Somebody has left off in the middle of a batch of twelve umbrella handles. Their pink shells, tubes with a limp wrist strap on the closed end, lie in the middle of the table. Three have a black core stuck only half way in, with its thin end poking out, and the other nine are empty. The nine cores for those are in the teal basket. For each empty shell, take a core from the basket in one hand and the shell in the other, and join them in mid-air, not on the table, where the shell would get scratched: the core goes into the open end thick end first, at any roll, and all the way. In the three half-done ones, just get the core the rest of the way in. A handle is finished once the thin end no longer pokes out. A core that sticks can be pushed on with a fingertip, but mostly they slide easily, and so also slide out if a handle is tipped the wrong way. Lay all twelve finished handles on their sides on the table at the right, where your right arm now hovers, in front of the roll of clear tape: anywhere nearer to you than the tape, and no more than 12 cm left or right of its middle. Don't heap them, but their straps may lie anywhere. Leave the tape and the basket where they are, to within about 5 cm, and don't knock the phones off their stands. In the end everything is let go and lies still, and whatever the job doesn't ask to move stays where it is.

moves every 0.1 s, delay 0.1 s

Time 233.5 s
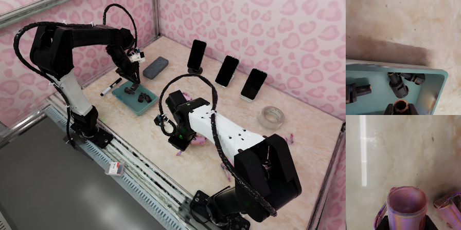C555 R506666333488599511555497583031 L459662410540591487580459456013

R502485515511513513490 L531477492510496491490
R501485519512514514490 L534480492511495490490
R501488517510512512490 L530484494509495490490
R501487520512513514490 L535480495510496487490
R501488522513513515490 L538477497511495485490
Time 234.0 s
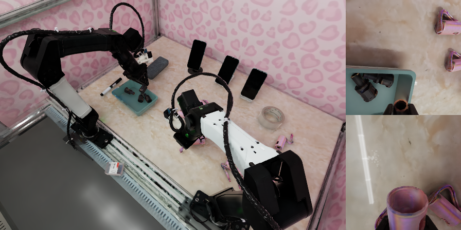C555 R509664336479595522569499572031 L470657403545589495577458452013

R501488520512511513490 L533479499510495486490
R501487523514512515490 L537476496510496483490
R500486525516513517490 L540474497510495480490
R501487521514511514490 L533477500509496483490
R500485524515511515490 L537473497508497481490
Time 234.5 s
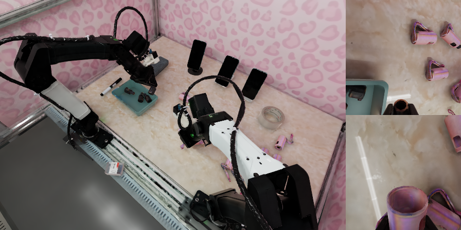C555 R512665340471589534580504559031 L481654398556583503573453451013

R500483528517512517490 L540470498508497479490
R504484531519515519490 L545469493507497476490
R505482533520515520490 L549466490506498473490
R504479536522515521490 L550463492505498472490
R504476537523514522490 L550460493504498471490
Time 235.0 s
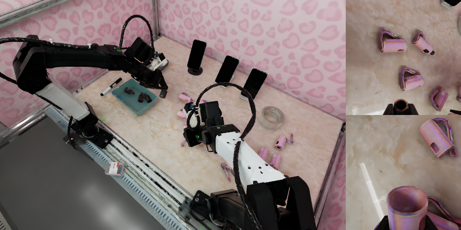C555 R515666346464579550589513544031 L494651391569572506564443449013

R504475539524513522490 L551458492502499470490
R504472541525513522490 L552460491501500471490
R503472542525511521490 L551466490499501473490
R503473539524509519490 L547469491499501475490
R502472536523508517490 L541470492499501477490
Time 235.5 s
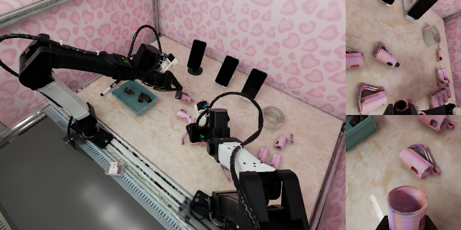C555 R518668355459561568591529530031 L509646385584554505548428450013

R501469529521505512490 L530471497500500481490
R498469527520504510490 L525475498501500483490
R497471526519503508490 L521481499501500486490
R497477523516503507490 L520486498501501487490
R497479520515503506490 L518488498501501489490
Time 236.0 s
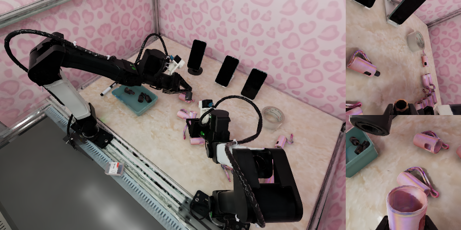C555 R518667362457546577589538527031 L518645383590543503539422452013

R498478518514503505490 L517486499502501489490
R499478517514503505490 L516484498502501489490
R498479516513503504490 L515484498502501489490
R498481516513503504490 L515486498502501489490
R498481514512503503490 L513486499502500490490
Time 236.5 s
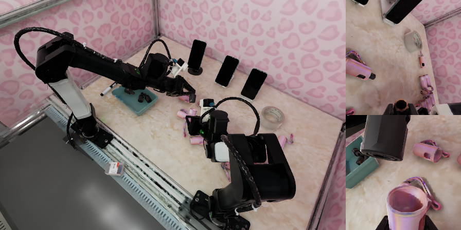C555 R517667366456539581587542527031 L522647382592540502536420453013

R500481511511502502490 L511485500502500491490
R500480509511502501490 L508482501502500491490
R501481508510502500490 L507482501502501492490
R501483507509502500490 L507483501502501492490
R501485506508502500490 L507484500502501493490
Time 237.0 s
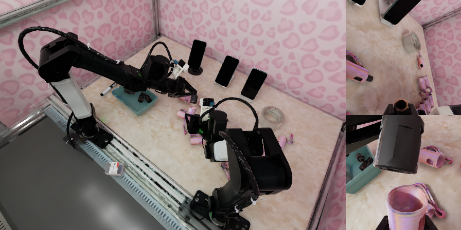C555 R517666367456535583586543528031 L523647381592538502534419453013

R501487505507501500490 L506485500502501494490
R501491504505501499490 L504489500501501495490
R501494503 L503492500501500497490
R500498501 L502494500
R500499501 L501497500
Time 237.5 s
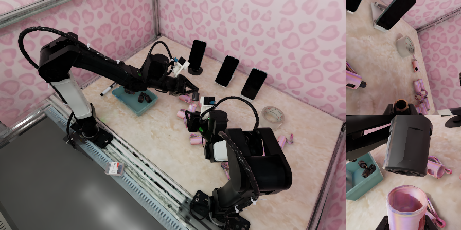C555 R517662369457530585586541530031 L524644382594533503530418451013

L501498500
L501498500
L501498500
hold
L501498500
L501498500
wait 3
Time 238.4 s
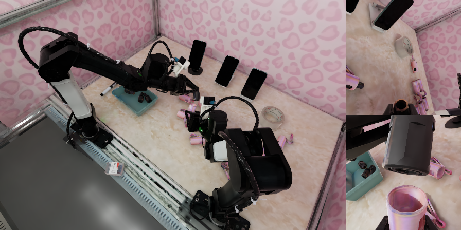C555 R517662369457529585586541530031 L525643382595532503529418451013

hold
hold
hold
hold
hold
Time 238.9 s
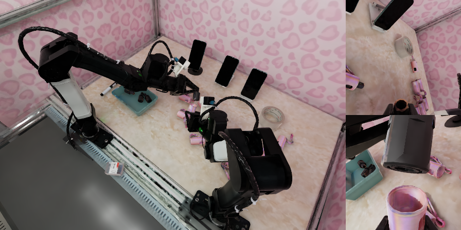C555 R517663369457530585586541529031 L525643382595532503530418451013

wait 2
R500498501
L498506495501500499490
L495512490503500499490
L494516490
L492520493
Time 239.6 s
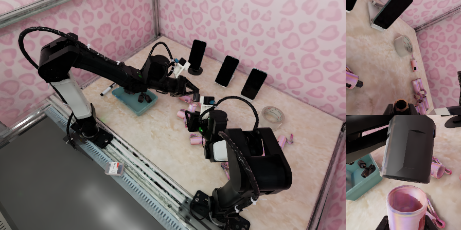C555 R517663369457530585586541529031 L525644379595533502529418451013

L493517500
L494516503
L494515504
L493516505
R500497500 L493516505504501500490
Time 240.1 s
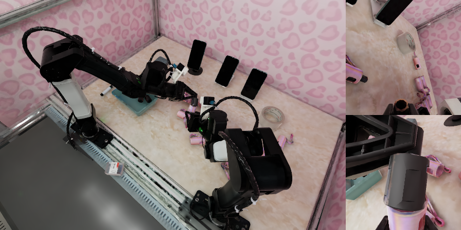C555 R517663369457531585587541529031 L523648378595531503528418450013

R500497501 L493517505506502501490
R500497501 L493514503513504502490
R500496501 L494511501518506502490
R500496501 L495509498523507503490
R500497500 L495508496526508503490
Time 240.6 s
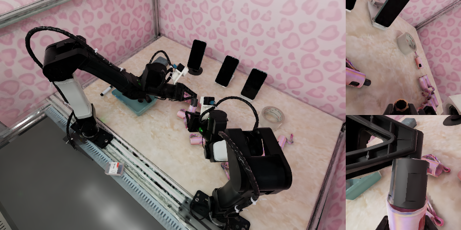C555 R518663369458531585587541528031 L523649379596529502524425439013

R499497500 L495509495528508504490
R499497500 L494508494529507504490
R499497500 L494509493527506505490
R498497500 L493509493524505505490
R498497500 L493510493521505505490
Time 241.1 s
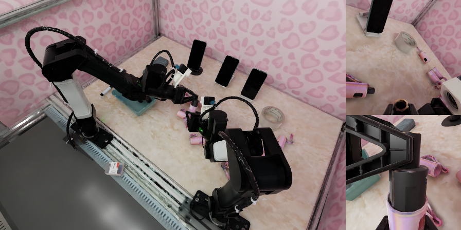C555 R518663369459531585587541528031 L524648376596529502518445419013

R498498499 L493511492516504504490
R498498499 L493513491513503504490
R497499499 L493513491509502504490
R497499499 L492513493506502504490
R497499499 L492513495503502504490
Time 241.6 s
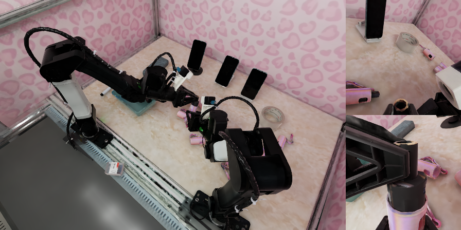C555 R518663369459530586587540527031 L524648375596529505517459410013

R497499499 L492513495502502504490
R497499499 L492513495502502504490
R497499499 L492513495501502504490
R498500499 L493511496501502503490
L494510497501501503490
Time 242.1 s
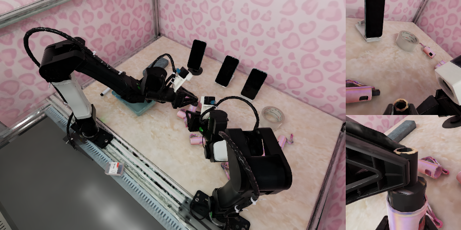C555 R518663369458530586587541528031 L524648374595529504516461409013

L495509498
L497505500
R501502500 L499502502
R501502500 L499502502
R501502500 L499501502
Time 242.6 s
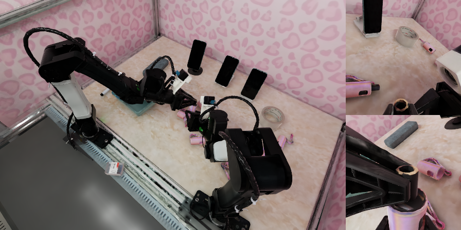C555 R517662369457529585586541530031 L523650373595531503515462409013

R501502499 L498498503500500501516
R501502499 L496494504499500501516
R502502500 L485486506498499502514
R504503500 L475476507497498502500
R505504500 L475475507497498501500
R511505489496503500490 L472482510494494504500
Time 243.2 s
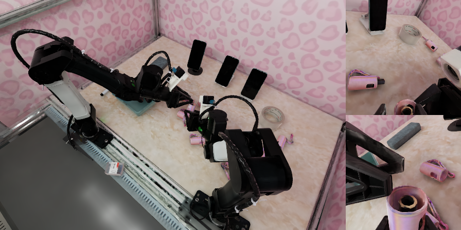C555 R516661369456528585586540531031 L517647374594534505519462409028

R516505478496503499490 L469496513489491510500
R526506469490507497490 L467506516486487514500
R534510468484510495490 L467508518484484515500
R528515475483508496490 L478506514487487511500
R529525476477510495490 L480502516487485510500
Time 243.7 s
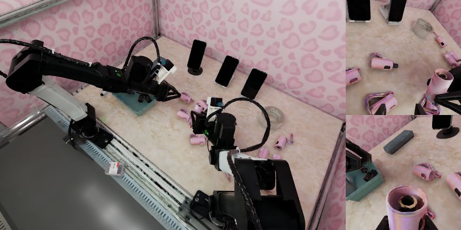C555 R524654362462527589589538526031 L505646378587548510534456416028

R532534476471511495490 L481498518487483509500
R537528476469513494490 L479494521486481509500
R540518477471515493490 L477493522486479510500
R538519476470514493490 L477495521486478510500
R536523472468514494490 L476498519486478511500
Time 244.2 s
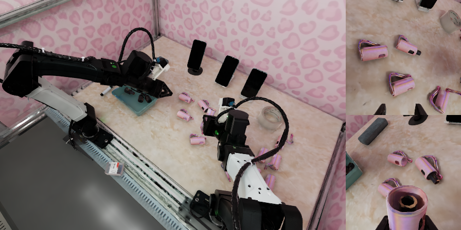C555 R536655357477547585593536506031 L495650384575564517556452432028

R536524471467514495490 L475499519487477511500
R536521470467513495490 L475498519487477511500
R535519470467513496490 L476499519487476511500
R535519468467512496490 L476501519487476512500
R534518467467511497490 L475504519487475513500
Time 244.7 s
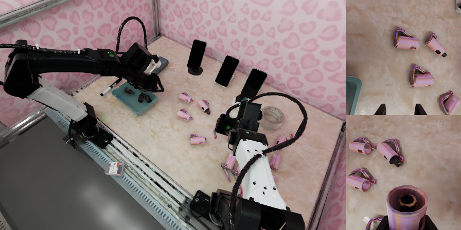C555 R549656351493571570594528481031 L486651390558578522577455456028

R533516465467511498490 L475504518488475513500
R536514464469511498490 L475503518489475512500
R538512462472511497490 L475502518489476512500
R529511466477508497490 L481500514492481509500
R528514466477507498490 L482500513493482508500
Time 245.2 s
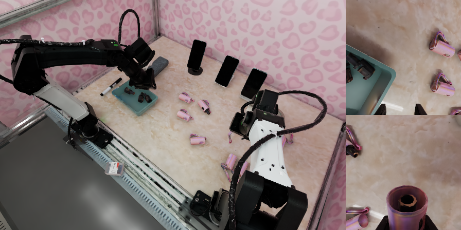C555 R564656344506587548591516461031 L476654395538590522592465484028

R530516467476507500490 L482501513494482509500
R529516470478506501490 L484500514495483508500
R525527472477506502490 L483500516495482508500
R516537474477504504490 L481500515494481509500
R511539477478504504490 L482500515495482508500
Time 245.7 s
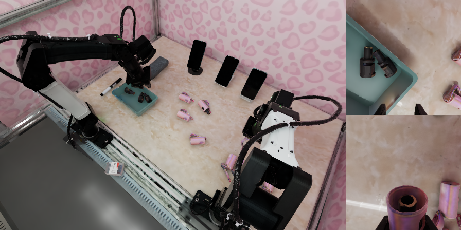C555 R576661338511595530587506451031 L470656398523595519597476503028

R507539480480503505490 L478501516494480510500
R503537484482502506490 L474503517493479512500
R501534486484501506490 L471506519493477513500
R500529487486501506490 L472507518494478513500
R500520488489501504490 L475507513495482511500
